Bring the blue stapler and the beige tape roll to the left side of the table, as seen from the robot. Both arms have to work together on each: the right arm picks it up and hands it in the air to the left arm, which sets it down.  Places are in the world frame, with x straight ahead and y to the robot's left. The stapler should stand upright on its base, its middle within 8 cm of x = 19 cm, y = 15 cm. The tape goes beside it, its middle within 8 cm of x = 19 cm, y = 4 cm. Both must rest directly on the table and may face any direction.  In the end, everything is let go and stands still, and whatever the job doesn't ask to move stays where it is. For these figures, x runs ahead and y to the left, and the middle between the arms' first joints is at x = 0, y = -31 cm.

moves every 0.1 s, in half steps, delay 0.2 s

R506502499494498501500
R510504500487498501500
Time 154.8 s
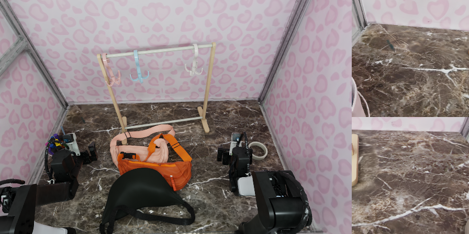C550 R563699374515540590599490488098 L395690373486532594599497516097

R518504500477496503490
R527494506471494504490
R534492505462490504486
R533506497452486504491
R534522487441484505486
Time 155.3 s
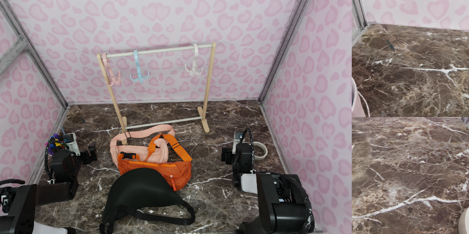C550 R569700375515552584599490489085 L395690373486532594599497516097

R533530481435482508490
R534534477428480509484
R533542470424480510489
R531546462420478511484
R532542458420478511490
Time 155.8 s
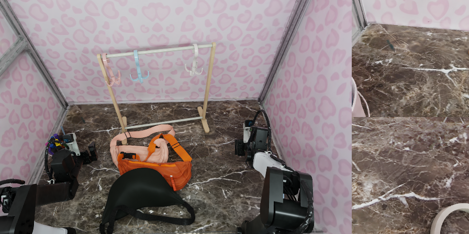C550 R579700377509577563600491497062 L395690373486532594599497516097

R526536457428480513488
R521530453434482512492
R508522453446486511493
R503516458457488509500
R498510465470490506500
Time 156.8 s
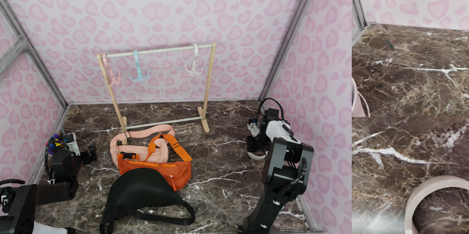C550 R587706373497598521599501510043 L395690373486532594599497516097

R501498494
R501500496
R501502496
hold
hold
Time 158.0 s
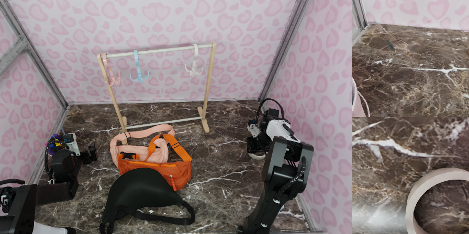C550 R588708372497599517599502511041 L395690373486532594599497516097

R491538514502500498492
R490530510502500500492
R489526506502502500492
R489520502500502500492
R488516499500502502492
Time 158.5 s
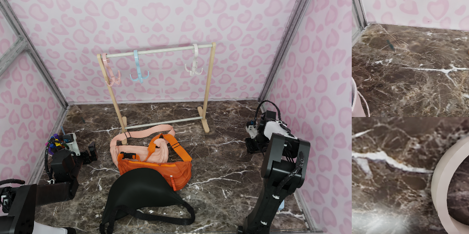C550 R588714375497598518599501512027 L395690373486532594599497516097

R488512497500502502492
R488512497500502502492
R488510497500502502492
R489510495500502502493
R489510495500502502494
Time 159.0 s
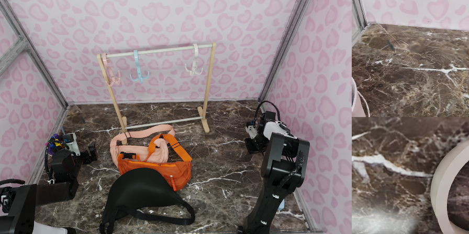C550 R588714375498598519599500512012 L395690373486532594599497516097

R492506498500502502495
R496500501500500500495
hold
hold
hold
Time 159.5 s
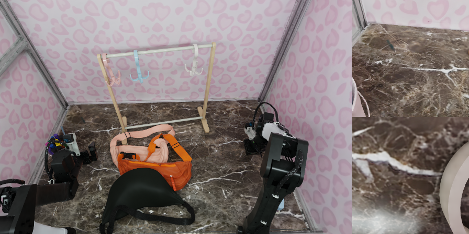C550 R587716375497598518599501511000 L395690373486532594599497516097

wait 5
R502478502500500500510
R502456500500500500510
R514434520500500500531
R525418536502500500524
R532436542502500500522
R528476529495500503510
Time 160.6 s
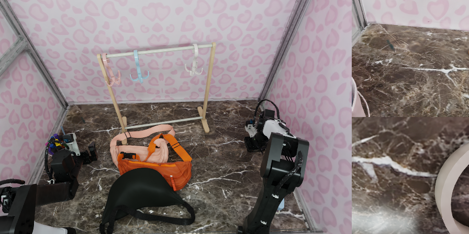C550 R588707379498598520599500511032 L395690373486532594599497516097

R516512502489500506505
R507520487487498505500
R503508484491498502500
R506496493
R507494497
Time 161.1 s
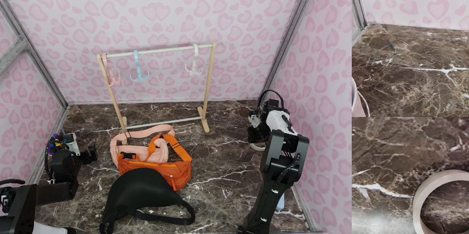C550 R591705383497598518599501510041 L395690373486532594599497516097

R506494499
R507496497
R505500497
R505502497
hold
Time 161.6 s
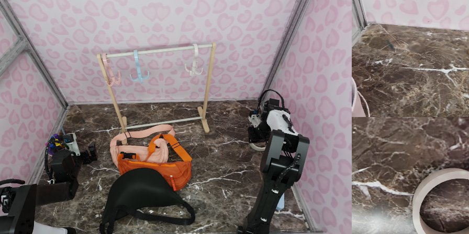C550 R591704383497598518599501511041 L395690373486532594599497516097

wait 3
R502512511
R503524521
R503542525502500502496
R501552523
R498546518504500501492
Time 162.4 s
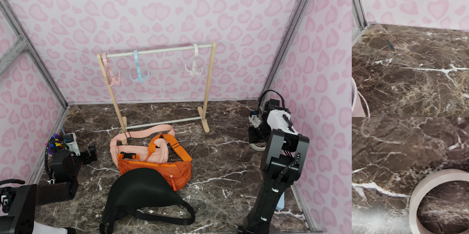C550 R592707385497599517599501511040 L395690373486532594599497516097

R497538514504500501492
R494532509502500500492
R494528507502500500493
R493524503500500502492
R494518499500502502492
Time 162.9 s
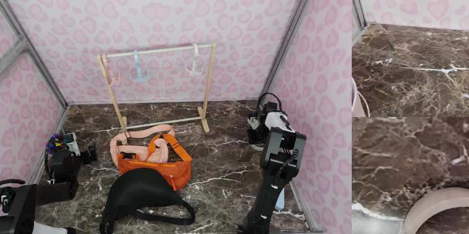C550 R593713387497598518599501511027 L395690373486532594599497516097

R495514497500502502492
R492512498500502502492
R493512496500502502492
R493512496500502502493
R495510497500500502495
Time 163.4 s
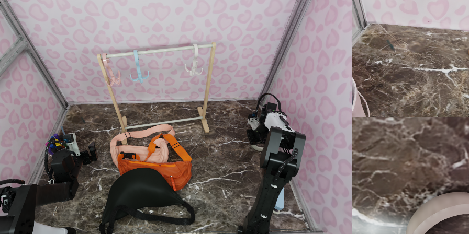C550 R593714387497598518599501511013 L395690373486532594599497516097

R495508497498500502495
R495508497498500502495
R495508497498502502495
R495508497498500502506
R495508497
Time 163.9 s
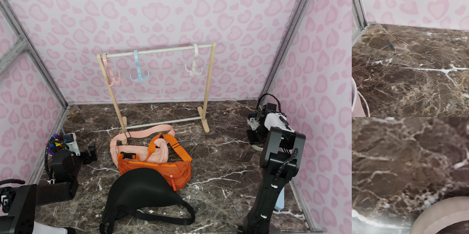C550 R593715387497598519599501511010 L395690373486532594599497516097

R495508495
R495508497
R495508497
R495508497
R497506497
R495506497
R495508495
R497506497
R497506497
R497506497
R497506495
R497490495 L512488492
R495472497 L525474487
R479434491503502503500 L544452475505506489489
R465396490509506504500 L559438466507512477489
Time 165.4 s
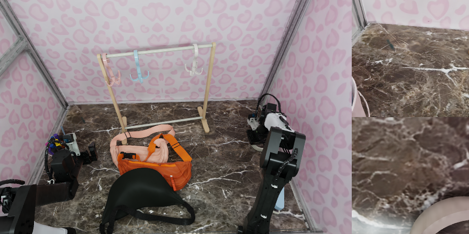C550 R593715387497598519599501511010 L396689372487532594599497515097

R429370478526512514500 L555446463507520461489
R403352475545518520500 L557466463505530452495
R387352473557520531500 L563484467498538444492
R386360489564522537500 L569488468496542442494
R387368502564520545500 L576478470497546440492
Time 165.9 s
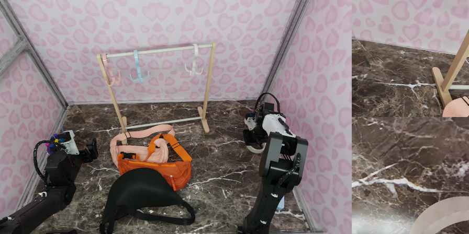C550 R578701378489596527599510505010 L406675367504523597597477501081

R385374503560516552500 L583472469497550440495
R381372502557510558500 L584476471495552441492
R379370500554506561500 L586476472492552443495
R376368497549500566500 L590474473490554443493
R374368495544496569500 L592474475490554444500
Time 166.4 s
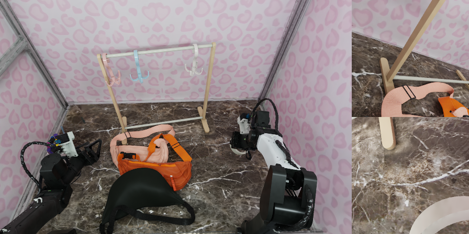C550 R555687372466578552592539501010 L419671363537517591580444478069

R373372492538490570500 L593474478489556448494
R372374488533486571500 L595470478488558450500
R370374484530480570500 L595466478488558452494
R373372482528476570500 L595460480488558454500
R373372480524472569500 L594454484489560459494
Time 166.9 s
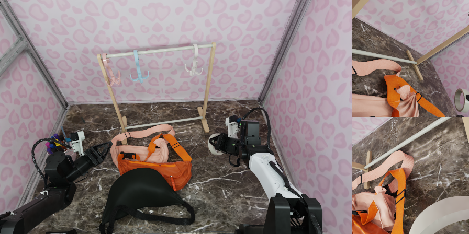C550 R530676366436552557568573510010 L435672360567511573549419468060

R374372478522468566500 L591452485488560462500
R375372474519464564500 L590456483485560466494
R377376473515460563500 L590460481482562469500
R377384471509456559500 L586466480483556476494
R376386467508454555500 L582470479483550482500
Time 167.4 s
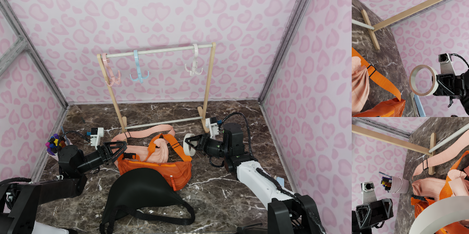C550 R504665360412523541532593518010 L453670358590501545516406470052

R387384467510464545500 L568474480488536487500
R396378471517474536500 L556478486493524492500
R424376483523488528500 L534484493499512496500
R446390496524498522500 L516488500501506496500
R476416507521506517500 L505492505
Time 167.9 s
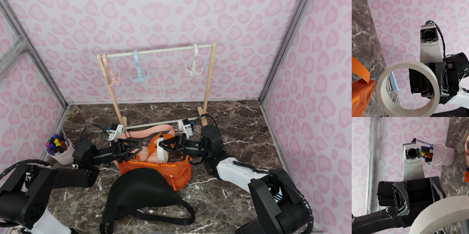C550 R480657351401505516507599514010 L466667355597497523503403477048

R491432514520508513500 L503492507
R498438518520510511500 L503492507
R500438516520508511500 L503492505
R501438515520508511500 L503492505
R499438514520506511500 L502496502
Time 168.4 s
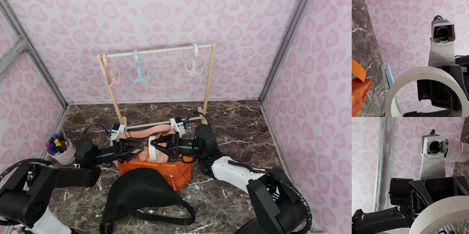C550 R477654350401502515505599515010 L466667355597496523501403477048

R500446510518506510500
R501460504515504507500
R502478500509502504500
R503486497
R501488496
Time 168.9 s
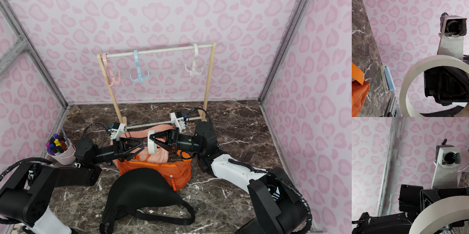C550 R477648353402497518501598522010 L467666355597495523501403476048

R501490496
R501494496
hold
hold
hold
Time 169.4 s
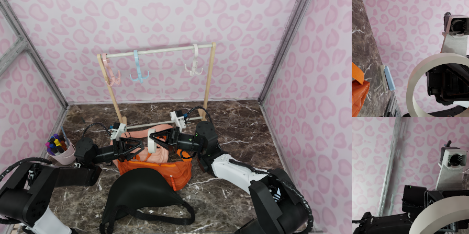C550 R477647352402496518500597523010 L467666355597496523501403476048

hold
L516498503
L530498505
L541500509500500502495
L542504513498496502495
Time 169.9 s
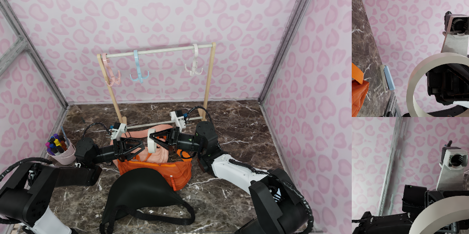C550 R477647352402496518500597524010 L469665355598495520500403475048

L533506518497494503492
L525508518497492503492
L517508518497492503492
L513510517498492502492
L507510514498494502492
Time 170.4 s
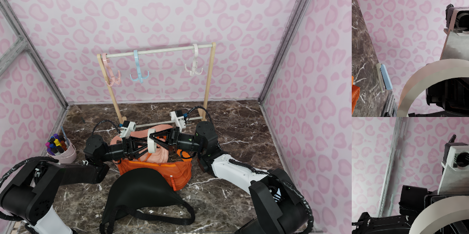C550 R477647352402496518500597524010 L476664355598495519500403475036

L502510511498494502492
L498504510500494502492
L498502508500494502492
L498502508500494502492
L498502508502496502492
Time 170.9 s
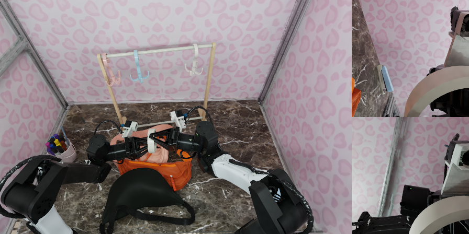C550 R477647352402496518500597524010 L477665356598496520501403476021

L499500506502496502492
L499498504502498500493
L498496502502498500495
L498494500502500498495
L498494500502500498495
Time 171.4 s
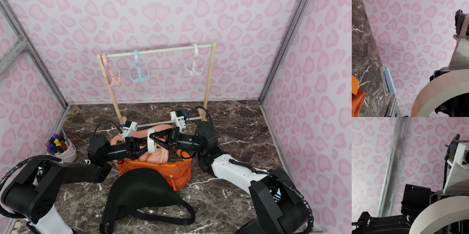C550 R477647352402496518500597524010 L477666357598497521502403477010

L498494500502500498495
L498494500502500498506
L500494500
L500494500
L500494500
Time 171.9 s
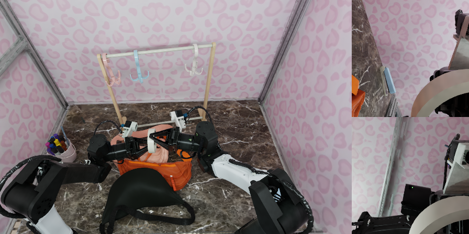C550 R477647352402496518500597524010 L477666357598497521502403477010

L500494500
L500496500
L500496500
L500496500
L500496500
L500496500
L500496500
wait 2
R500504502498500500524
R500504502498500500524
R500504502498500500515
L500510500493500503500
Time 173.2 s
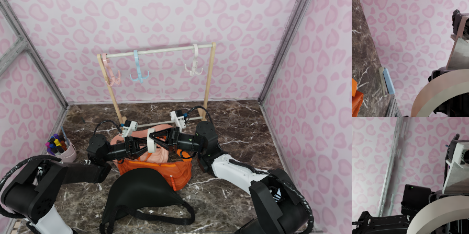C550 R477646352402496518500597525033 L477665357598495521501404474010

L500512500493500503500
L500512500493500503500
R518504500 L482512496493500503500
R536504496 L465512492493500503500
R574510490503508497508 L427512480498490508500
R605506486510516494508 L395510466501480513500
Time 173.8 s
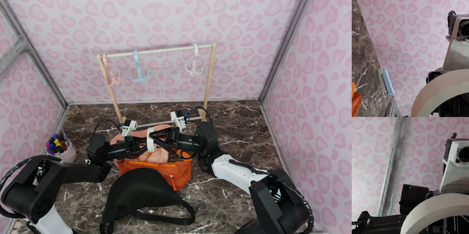C550 R478648352402497518501597523033 L476665358597495522501403475010

R614510484520530484507 L388504459509468523500
R605514486526540475500 L398504459512464531500
R594526490528546467500 L412520464508462539500
R592540500525552460500 L413542475499460543500
R596550509520556455505 L413560479490460545500
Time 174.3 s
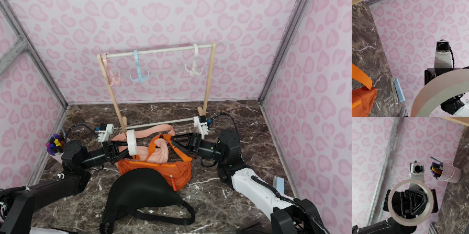C550 R498649348407501536513594532042 L456659351591501542516407467010

R600556512515558452505 L413570479485460548500
R605558509512558447506 L408570473482462551500
R609562508508558444500 L406564471482464555500
R616566505503556441500 L399556467480468561500
R618568504499554440500 L396554461481470566500
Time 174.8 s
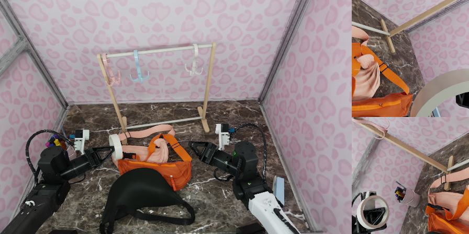C550 R516653347426515566547582534050 L438662348572522565548416475010

R622570496493552439506 L391562453475476568500
R623570488489550438506 L391572445470480571500
R626570475483548437506 L394582442462488569500
R627568464479546438500 L401586437460494571500
R628568450475544439505 L408596435452502567500
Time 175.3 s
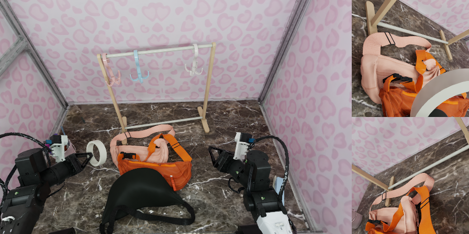C550 R538663346460535585579560513056 L415667343541552575581441496010

R628568438468542440500 L412600434449508564500
R626568421463536443500 L416604434446514560500
R623572406458532448500 L422604436442520557500
R606568399457524456500 L426604437440526550500
R585566394457516464500 L426602438439530546500
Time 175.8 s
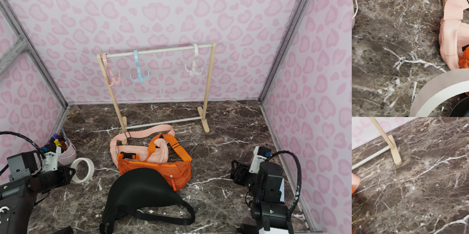C550 R564676335501556583593530478060 L397684334515582555597477508010

R558560404460504475505 L433604442445530535500
R540554413465496484505 L444608447451528526500
R527550426470488489505 L466598458466522515500
R521548435475484494500 L485590468478516507500
R517548442480480498500 L494566480489510504500
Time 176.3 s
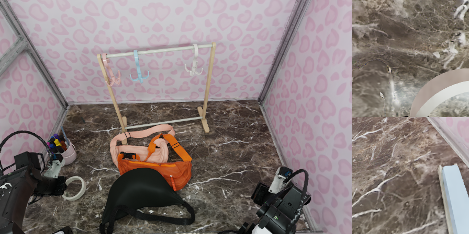C550 R583686315528572563588506453066 L385703326502597524600499498010

R518546447485478501500 L499552487494506501500
R514538456492474500500 L502538490496504499500
R514532464498474498500 L505534487495502497500
R507522479501474496500 L508526483495502497500
R503514488505476495500 L511524480493502496500
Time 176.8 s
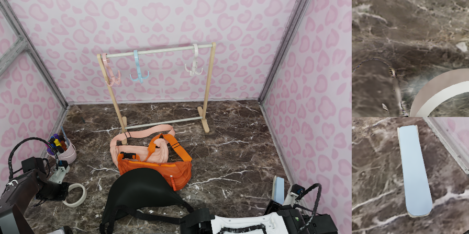C550 R592695301528580553587502451067 L383711326499597522600502495010

R496502501505480495500 L511520478491502494500
R492498507507486497500 L513520476491502494500
R491496512507490497500 L513518476491502494500
R489496512508494502500 L513518476489502494500
R490496510508496502500 L513516478491502494500
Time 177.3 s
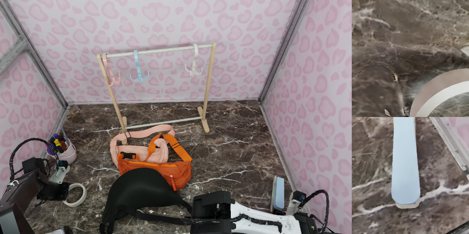C550 R593698298526580554591499459067 L383712327498597523600503494010

R490496510507496504500 L510510484493500494500
R490496508507498504500 L507506485495500495500
R492498507505498503500 L506502493
R493500505 L505500497
R496500501 L504500499
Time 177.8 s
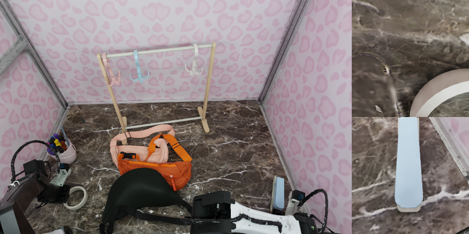C550 R593697300525578557592499461067 L384714324500598519600501494010

hold
hold
hold
hold
hold
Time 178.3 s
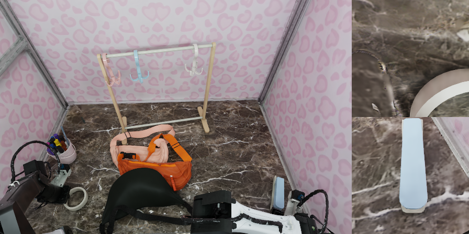C550 R592697300524578558592501461067 L385714324502598519600500494010

R505504507 L500502502500500502490
R507508514 L500504502
R518518531 L500504502500500502525
R530526541 L498504502500500502525
R538534543497508497500 L498484500502498502520
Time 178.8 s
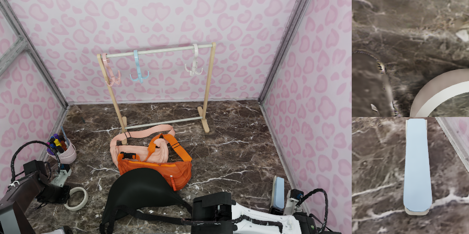C550 R591698303521578560593503464067 L385714324502598519600499494014

R548538535497514495500 L498466500
R550534525497516493500 L498434498
R547526519498516491500 L496406499
R544514514499514487496 L496408499
R539508511499512487500 L500426492
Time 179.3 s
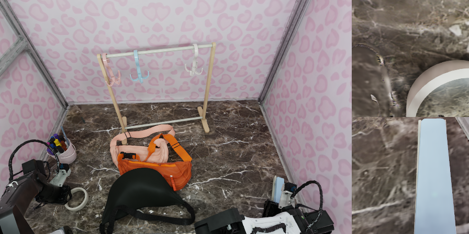C550 R593707310516579559594506466067 L385708324501598520600500494033

R533504507498510489500 L503460484
R529504506498508491500 L503478486
R524502503498508491500 L499486494
R520500500498506491500 L496486499
R518498500498506491460 L493484505
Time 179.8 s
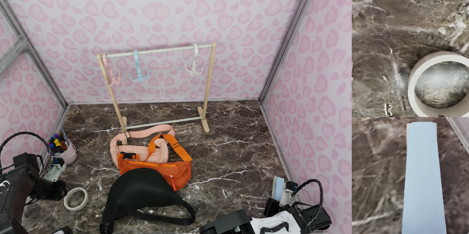C550 R596709312519579559593505463064 L385700322502598518600499494033

R516496500497506493460 L493484505
R516496500497504493475 L492486507
R515496499497504493489 L495490505
R513496499497504493489 L498496502
R513496499499504494489
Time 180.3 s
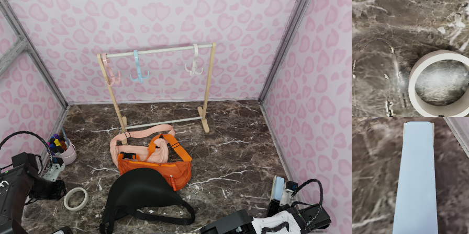C550 R596709312521579558593504462032 L385699323501598519600500494033

R509500498
R507500497
hold
hold
hold
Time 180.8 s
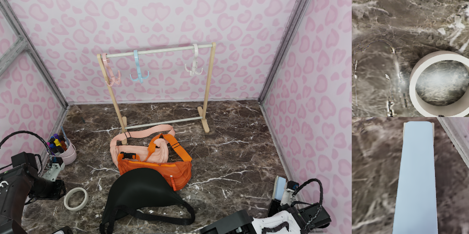C550 R597709312523579557592502461032 L385698323501598519600500494033

hold
R499480504 L509490506
R499462504 L518482512
R484422515498496500490 L537462527503496497509
R473386529496492499490 L554450534504490493509
R445376547491478496490 L569438542505480487510
R417392551484472498490 L579430542504470480506
R400422544477470501490 L587430542501464476509
